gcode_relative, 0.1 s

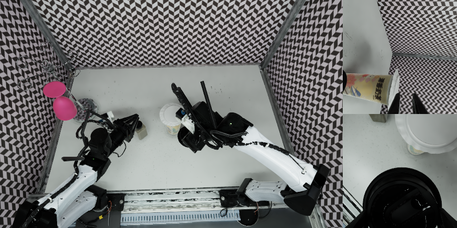R 203 -80 218, 29 32 -90, 75 -66 1, 70. L 297 140 202, 80 -58 -12, 12 -5 99, 14. Camera -88 5 927, 48 -1 -88, -3 -100 0

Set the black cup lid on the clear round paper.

T1 G91 G1 X12.8 Y4.9 Z2.5 A-0.2 B0.1 C-1.1 S67.2
T2 G91 G1 X2.9 Y7.9 Z0.9 A0.6 B0.7 C2.3 S14.3
